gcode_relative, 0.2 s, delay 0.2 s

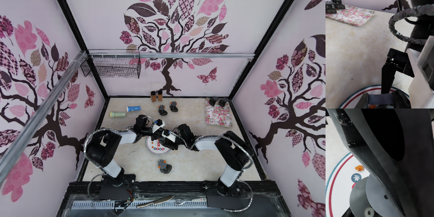R 249 38 63, 14 81 -57, 98 -18 0, 55. L 284 49 119, 19 -91 -37, -97 -23 8, 29. Camera -145 37 903, 63 4 -78, 7 -100 1

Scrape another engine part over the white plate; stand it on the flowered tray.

T1 G91 G1 X0.8 Y-1.0 Z-0.2 A0.0 B0.0 C0.0 S14.2
T2 G91 G1 X-0.4 Y-0.3 Z-0.1 A0.0 B0.0 C0.0 S0.0
